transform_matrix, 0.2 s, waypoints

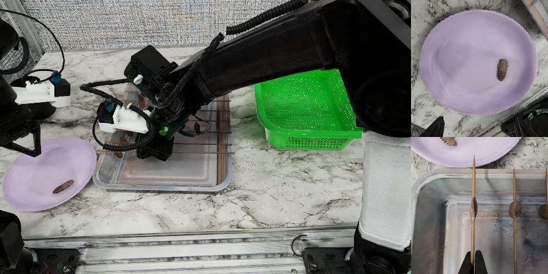R 216 108 66, -1 56 -83, 100 -2 -2, 2. L 202 319 129, -2 0 -100, -72 -70 2, 67. Camera -124 -39 500, 66 2 -75, 0 -100 -2
right matrix: 0.034 0.999 -0.006 0.216 0.830 -0.025 0.557 0.108 0.556 -0.024 -0.831 0.066; gripper: 0.002
left matrix: 0.696 -0.718 -0.022 0.202 -0.718 -0.696 0.001 0.319 -0.016 0.016 -1.000 0.129; gripper: 0.067

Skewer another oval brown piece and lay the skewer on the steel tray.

right matrix: 0.044 0.999 0.010 0.220 0.845 -0.043 0.534 0.108 0.534 -0.015 -0.846 0.048; gripper: 0.000
left gripper: 0.068
